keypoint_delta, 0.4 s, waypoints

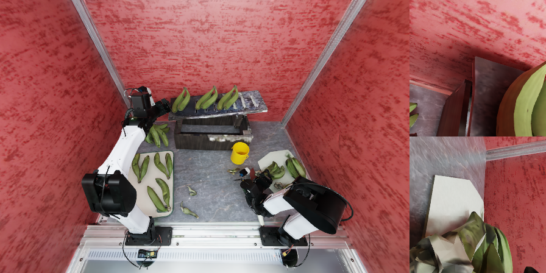R 331 729 326, 55 19 81, 25 -97 5, 65. L -220 462 580, 12 38 92, 90 -44 6, 76. Camera 797, 1 77 63, 100 -1 0

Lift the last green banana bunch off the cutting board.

R494498481488497506491507505 L436537513495562476496517484
